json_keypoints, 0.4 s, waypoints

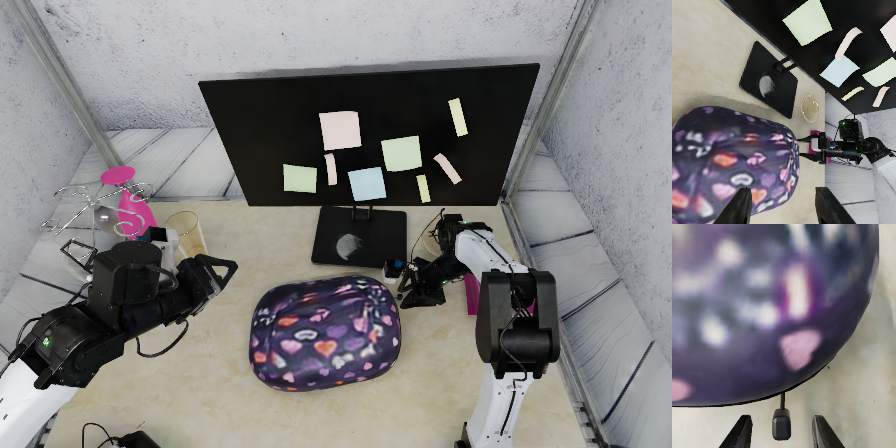R 347 -210 78, -3 57 -82, 100 3 -1, 36. L 251 138 332, 72 -47 -52, 10 -66 74, 39. Camera -119 -67 888, 65 1 -76, -1 -100 -3
{"right": {"points": [350.3, -278.5, 176.0, 318.9, -210.5, 78.1, 375.1, -208.8, 77.4]}, "left": {"points": [165.2, 194.4, 394.0, 253.9, 118.3, 354.1, 248.0, 157.2, 310.2]}}

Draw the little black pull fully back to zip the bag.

{"right": {"points": [353.2, -294.2, 201.7, 314.6, -227.0, 103.7, 384.7, -224.8, 102.6]}, "left": {"points": [165.3, 194.6, 393.9, 253.8, 118.1, 354.1, 247.9, 157.5, 309.7]}}
